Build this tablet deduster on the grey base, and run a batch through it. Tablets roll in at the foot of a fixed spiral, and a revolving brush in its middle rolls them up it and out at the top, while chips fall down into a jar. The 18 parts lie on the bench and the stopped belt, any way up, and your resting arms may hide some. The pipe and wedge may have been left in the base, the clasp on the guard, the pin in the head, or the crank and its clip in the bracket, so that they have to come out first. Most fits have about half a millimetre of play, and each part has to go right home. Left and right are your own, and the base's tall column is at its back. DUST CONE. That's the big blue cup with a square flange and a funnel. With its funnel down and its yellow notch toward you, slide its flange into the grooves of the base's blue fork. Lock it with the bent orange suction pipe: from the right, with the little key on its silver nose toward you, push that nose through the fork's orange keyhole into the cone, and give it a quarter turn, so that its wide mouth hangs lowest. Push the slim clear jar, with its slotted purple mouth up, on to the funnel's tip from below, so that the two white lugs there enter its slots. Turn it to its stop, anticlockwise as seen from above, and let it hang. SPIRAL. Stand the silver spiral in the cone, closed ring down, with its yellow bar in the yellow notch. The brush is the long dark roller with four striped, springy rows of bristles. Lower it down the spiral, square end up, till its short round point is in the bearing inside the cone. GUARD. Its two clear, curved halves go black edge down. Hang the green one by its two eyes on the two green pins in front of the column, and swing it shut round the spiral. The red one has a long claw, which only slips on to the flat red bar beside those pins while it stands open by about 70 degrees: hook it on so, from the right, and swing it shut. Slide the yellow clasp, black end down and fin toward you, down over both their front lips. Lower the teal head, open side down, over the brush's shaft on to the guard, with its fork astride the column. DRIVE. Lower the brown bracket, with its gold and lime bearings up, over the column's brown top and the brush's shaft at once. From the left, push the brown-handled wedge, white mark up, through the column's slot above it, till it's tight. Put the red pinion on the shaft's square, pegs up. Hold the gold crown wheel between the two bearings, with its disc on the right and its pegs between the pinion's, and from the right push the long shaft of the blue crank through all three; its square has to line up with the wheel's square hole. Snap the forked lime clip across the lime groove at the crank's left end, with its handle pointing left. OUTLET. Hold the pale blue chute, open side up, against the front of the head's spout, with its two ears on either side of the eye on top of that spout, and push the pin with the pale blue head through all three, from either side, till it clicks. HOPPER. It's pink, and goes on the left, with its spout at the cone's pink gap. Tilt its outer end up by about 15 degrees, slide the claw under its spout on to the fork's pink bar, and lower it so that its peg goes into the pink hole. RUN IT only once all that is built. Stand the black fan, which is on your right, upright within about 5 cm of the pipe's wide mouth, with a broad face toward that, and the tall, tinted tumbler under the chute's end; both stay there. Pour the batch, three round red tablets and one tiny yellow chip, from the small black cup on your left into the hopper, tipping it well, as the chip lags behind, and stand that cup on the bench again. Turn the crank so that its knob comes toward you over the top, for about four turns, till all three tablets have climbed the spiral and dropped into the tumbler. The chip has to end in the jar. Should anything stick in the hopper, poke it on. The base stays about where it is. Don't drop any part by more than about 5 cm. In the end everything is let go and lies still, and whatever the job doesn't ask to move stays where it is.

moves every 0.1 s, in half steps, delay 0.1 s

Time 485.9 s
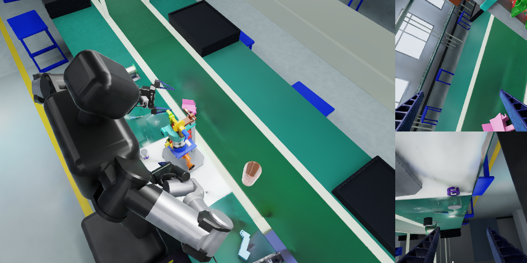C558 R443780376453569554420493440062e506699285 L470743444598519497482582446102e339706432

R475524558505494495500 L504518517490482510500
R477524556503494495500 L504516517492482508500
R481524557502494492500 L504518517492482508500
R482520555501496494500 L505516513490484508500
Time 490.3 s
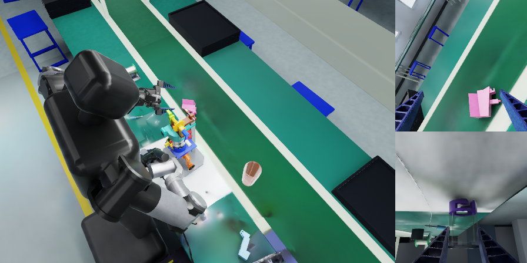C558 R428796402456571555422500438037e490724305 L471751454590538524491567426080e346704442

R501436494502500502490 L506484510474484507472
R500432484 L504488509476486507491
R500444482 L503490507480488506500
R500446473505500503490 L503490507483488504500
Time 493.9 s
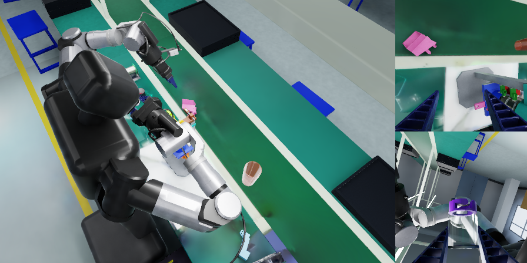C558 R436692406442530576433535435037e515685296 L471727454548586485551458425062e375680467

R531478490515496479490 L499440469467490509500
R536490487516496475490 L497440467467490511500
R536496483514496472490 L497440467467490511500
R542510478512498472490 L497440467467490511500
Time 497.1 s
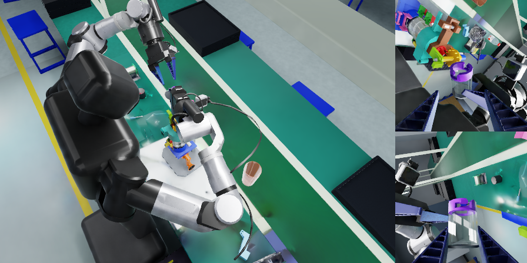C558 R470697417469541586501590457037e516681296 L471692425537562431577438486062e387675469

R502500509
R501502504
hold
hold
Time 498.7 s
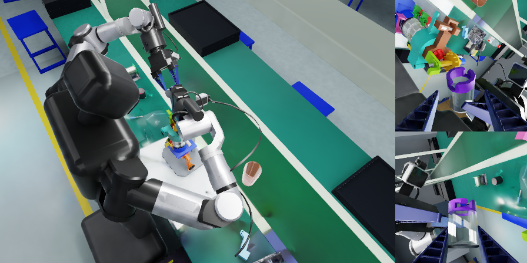C558 R470697419469541586501590457037e516682297 L474697419538562432577437486062e388677469

L504510491
L504510491
L504508491
L503506495
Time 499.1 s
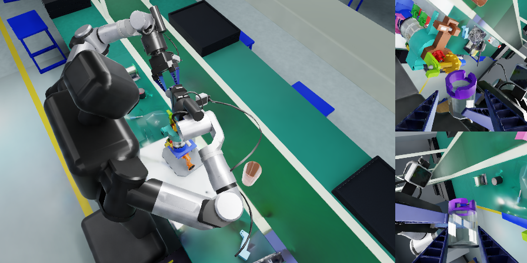C558 R470697419469541586501590457037e516682297 L475699418538562432577437486062e388678469

L500504498500500498460
L500502500500500498460
L500500500500500500474
L502500502500498500486
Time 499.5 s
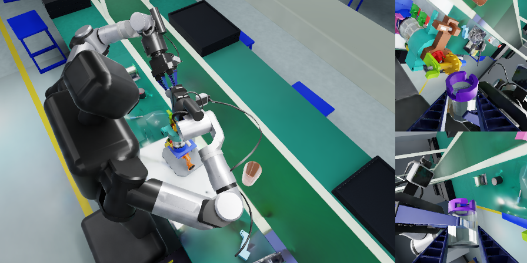C558 R471697419469541586501590457037e516682297 L475699417539562432576437486037e388679469

L502500502500498500486
L502500502500500500486
hold
hold
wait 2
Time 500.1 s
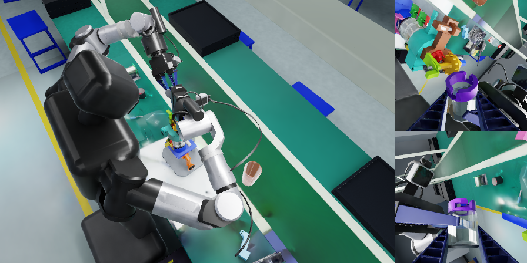C558 R471697419469541586501591458037e516681297 L475699417539562432576437486037e388679469

R500500498500502500514
R500500498500502500512
R500500500500500500509
hold
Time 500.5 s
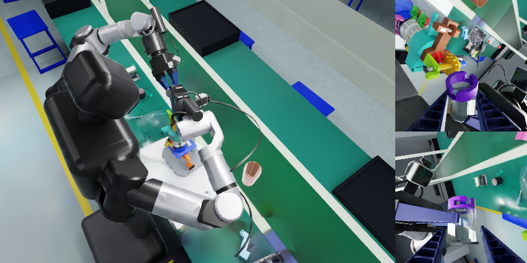C558 R470697419469541586501591457048e516681297 L475699418539562432576437486037e388679469

hold
hold
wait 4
R509494488
R519490478
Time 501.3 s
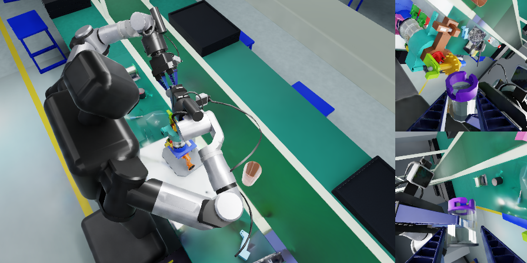C558 R471697418469541586501590457048e516681295 L475699417539562432576437486037e388679469

R534484466500500500540
R540480460500500500540
R550490458498504500540 L503526513510498494490
R554502459496504501522 L504554528519496486490
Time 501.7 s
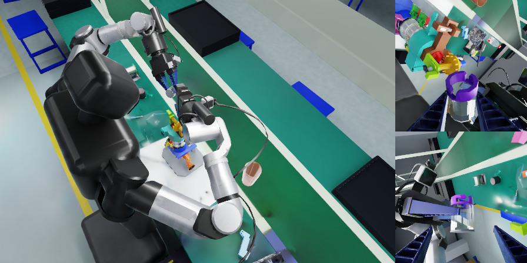C558 R478694410469541586501590457093e514678287 L475701418540563433575436484037e387679469

R547506463495504503510 L502556529519494488490
R551510464493506503500 L502552527517494489490
R554518459491504502500 L506552530518496485490
R561520456491506504500 L504556529518496485490
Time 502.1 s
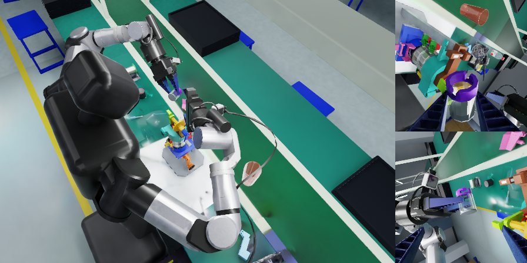C558 R487696402470545584499588453102e511677279 L476713424549567444569431478037e381681468

R540512474495506503500 L500534518512496492490
R539516474493504503500 L500536518512496492490
R545524463491504504500 L506548528517496487490
R556526461491506504500 L504558529519496488490
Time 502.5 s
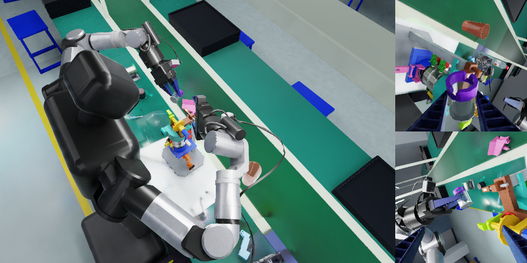C558 R496700395471548583495586448102e509677274 L477722429556568453564428472037e375683467

R547536463490508508500 L503556531519496486490
R541544464489510512500 L503560531520494484490
R532544468490508510500 L502556527517494487490
R524550475490508510500 L503554525517496487490
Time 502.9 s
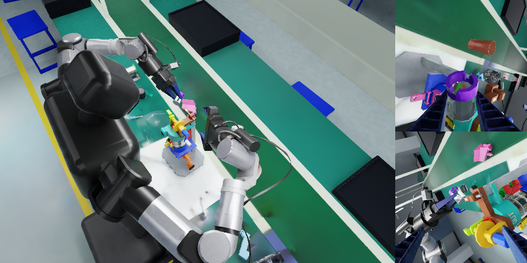C558 R504708388472552581488581443102e507678271 L479734436565568465557426463037e369687464

R518562475489510514500 L504558529519496486490
R513564478488508516500 L501558525517496487490e478536481
R506564483490508516500 L502554521515496487490e480538479
R500568484490510516500e493508494 L504550521518496485490
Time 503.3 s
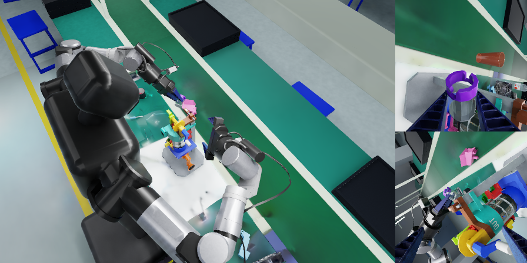C558 R507720384471555578476575438102e505680269 L480745442572564476550426454037e365692461

R496576483488512518500e493508494 L501554523517498487490
R499546487492508510500 L497534512510498494490
R494544489492508510500 L497532512510498494490
R488558487489512514500 L502538511515500487490
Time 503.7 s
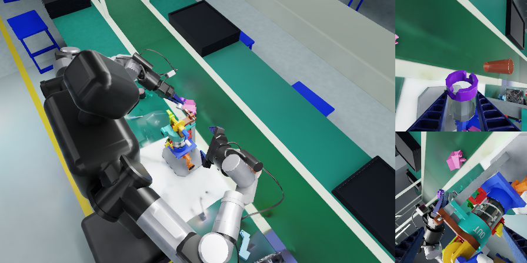C558 R506731382472558577465568436102e504682268 L481752445578561483545428447037e362698457

R481572482488512518500 L495552511515500487490
R478568481488512516500 L494548509515500487490
R476568480486514515500 L494544507517500487490
R470566479486514515500 L493544503517502487490
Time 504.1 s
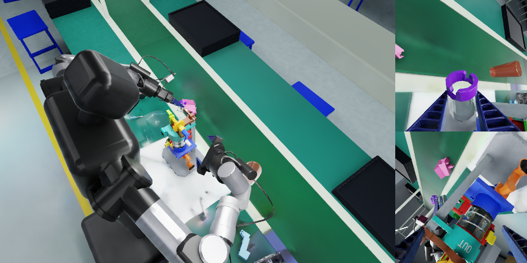C558 R502745378472561574451557434102e502685267 L480761447583554489537431437037e359703453

R480540487492508508500 L494528501508502493490
R478538487492506508500 L492528498508502493490
R473550484489512512500 L495528497515504489490
R464566478486514515500 L490540490517504489490
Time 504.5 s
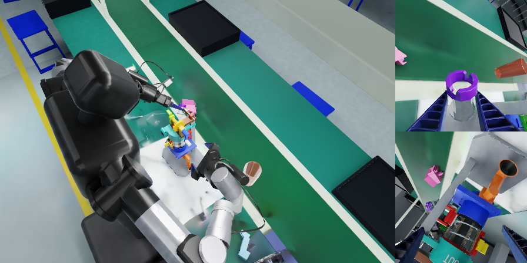C558 R497757375473565571441547435102e501687266 L479768446588548492529435429037e358706450

R476540487492508510500 L493526494510502494490
R476538487492508508500 L490524490508504493490e506490511
R473552484489512512500 L490524488515508489490
R462566479488514516500 L485536482517510489490
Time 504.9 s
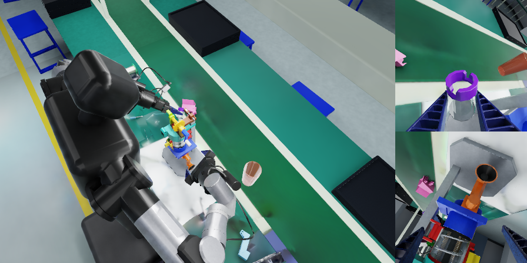C558 R491767372473567569432537437102e499689265 L478773443591542492521440423037e359706451

R478540487492508508500 L490522490510506494490
R492514492e504496501 L486524479514510491490e508506500
L483528464524514485490e508518492
L473540445524518485490
